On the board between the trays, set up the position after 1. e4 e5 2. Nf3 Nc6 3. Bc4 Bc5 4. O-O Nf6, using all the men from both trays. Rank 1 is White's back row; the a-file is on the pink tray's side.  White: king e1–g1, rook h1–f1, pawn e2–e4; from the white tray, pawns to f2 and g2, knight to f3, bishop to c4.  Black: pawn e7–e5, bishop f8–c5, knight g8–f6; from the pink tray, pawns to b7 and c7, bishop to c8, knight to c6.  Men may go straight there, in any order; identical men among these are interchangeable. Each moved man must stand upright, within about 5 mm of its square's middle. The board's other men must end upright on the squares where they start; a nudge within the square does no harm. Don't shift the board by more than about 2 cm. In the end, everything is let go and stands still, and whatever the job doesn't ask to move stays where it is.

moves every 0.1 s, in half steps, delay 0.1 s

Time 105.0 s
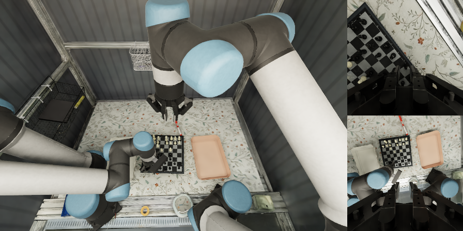C551 R496594327499600500599501485022 L469701324501600500438501422022

L496504499
L496504499
L496504499
hold
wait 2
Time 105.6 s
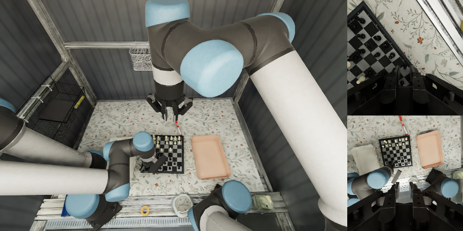C551 R496594327499600500599501485022 L469701324500600500438500422022

L500512500
L500526500
L498534500
L498532500
L498520500
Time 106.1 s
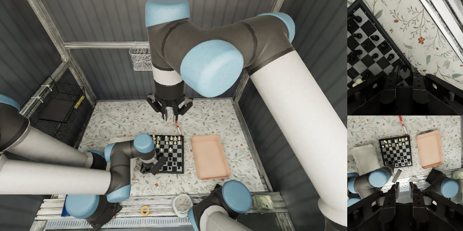C551 R496594327499600500599501485022 L469706324500600500438500422022

L500512500
hold
hold
hold
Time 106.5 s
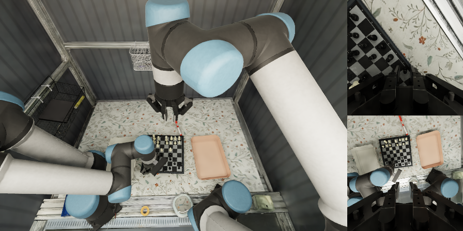C551 R496594327499600500599501485022 L469708324500600500438500422022

hold
L500500500500500502478
L500500500500500502478
L500482500500502500480
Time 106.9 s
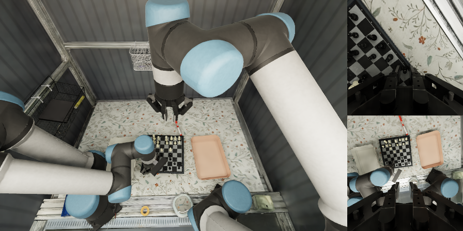C551 R496594327499600500599501485022 L469708324500600500438500422013

L502464500500504498493
L511446522500516500493
L522444543500528500493
L527462554500528500493
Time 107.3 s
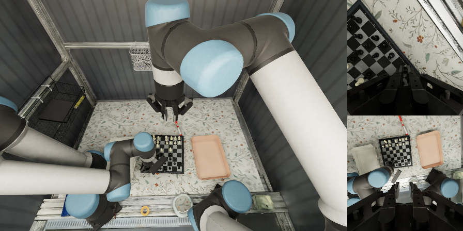C551 R496594327499600500599501485022 L469703324500600500436500423007

L523484550500522498493
L514498528500510500493
L508498513
L504496501
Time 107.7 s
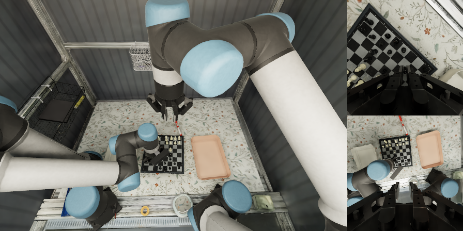C551 R496594327499600500599501485022 L472699333500600500425500434007

L504496503
L504496503
L504496503
hold
hold
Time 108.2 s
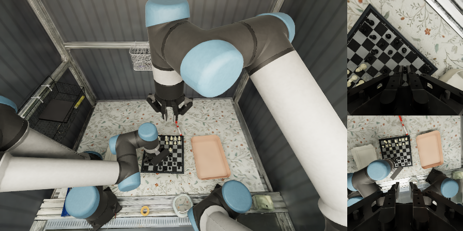C551 R496594327499600500599501485022 L473699333500600500425500434007

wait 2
L500520500
L500538500
L498548500
L498544500
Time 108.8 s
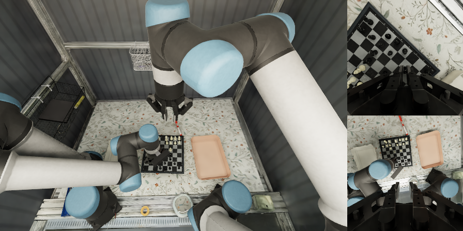C551 R496594327499600500599501485022 L473702333500600500425500434007

L496530499
L496520499
L496508497
L496506497
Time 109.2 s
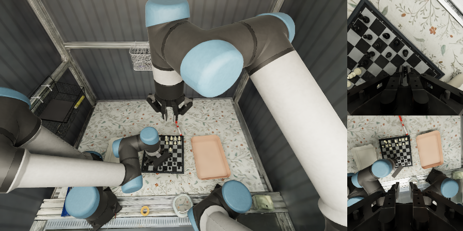C551 R496594327499600500599501485022 L473707334500600500425500434007

L494504497
L494504499
L494504499
hold
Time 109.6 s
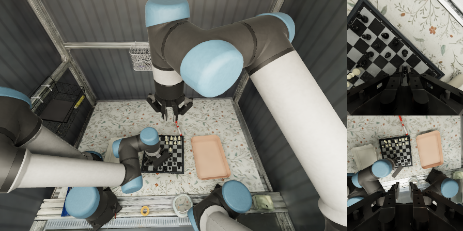C551 R496594327499600500599501485022 L473707333500600500425500434007

hold
hold
hold
L500500500500500500515
L500500500500500500515
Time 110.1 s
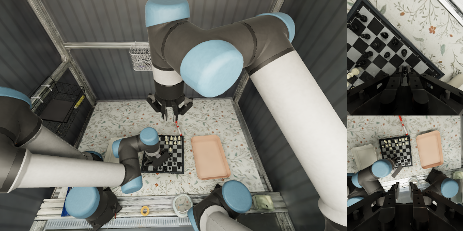C551 R496594327499600500599501485022 L473707333500600500425500434007

L500482500500500500515
L500464500500500500505
L502424500
L502398502
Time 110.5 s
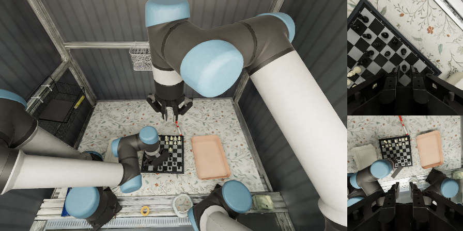C551 R496594327499600500599501485022 L472704333499600500425499434022

L485374522
L466374542
L440390568
L426408583
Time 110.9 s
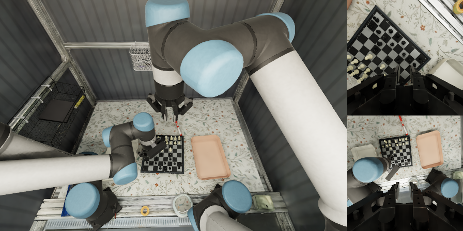C551 R496594327499600500599501485022 L468684338499600499425499434022

L414428595
L412436597
L417444591
L421448586
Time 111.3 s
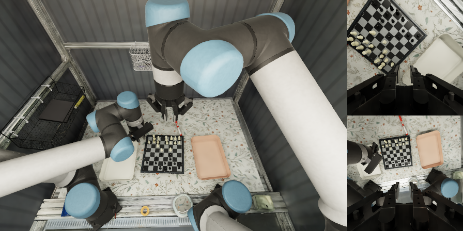C551 R496594327499600500599501485022 L453671354499600500425499434022

L443460565
L457470549
L481484524
L492490511
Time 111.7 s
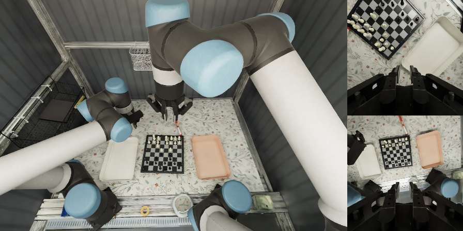C551 R496594327499600500599501485022 L442665365500600500425499434022

L502496502
L502496502
L504496503
L504496503
L502498500
L500498500
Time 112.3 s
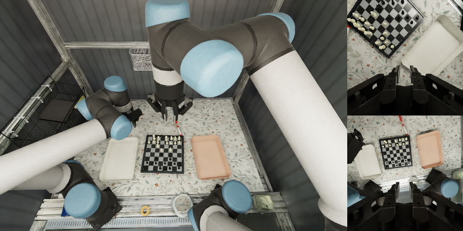C551 R496594327499600500599501485022 L442664365500600500425500434022

hold
hold
hold
hold
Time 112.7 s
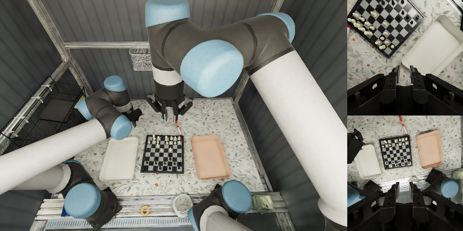C551 R496594327499600500599501485022 L442664365500600500425500434022

hold
hold
hold
hold
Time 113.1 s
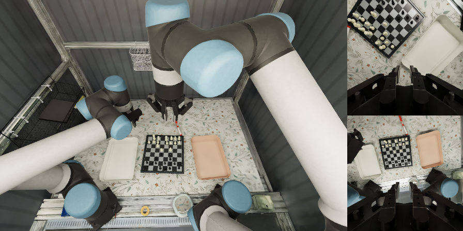C551 R496594327499600500599501485022 L442664365500600500425500434022

hold
hold
hold
hold
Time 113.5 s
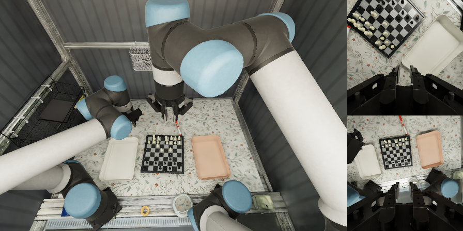C551 R496594327499600500599501485022 L442664365500600500425500434022

done
